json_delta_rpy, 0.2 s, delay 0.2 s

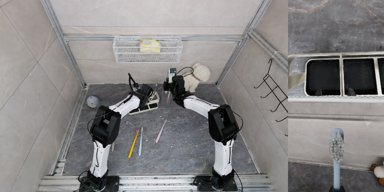R 579 -88 221, 95 16 -27, 16 -99 -4, 7. L 475 121 112, 59 17 -79, 24 -97 -3, 26. Camera -122 86 885, 64 -1 -77, -1 -100 1

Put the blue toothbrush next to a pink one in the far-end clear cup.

{"right": {"position": {"x": 0.5, "y": 0.1, "z": 0.4}, "rotation": {"roll": 0.1, "pitch": -0.4, "yaw": 0.0}, "grip": 0.00}, "left": {"position": {"x": -26.8, "y": -4.5, "z": -4.0}, "rotation": {"roll": -1.2, "pitch": 2.8, "yaw": -2.1}}}
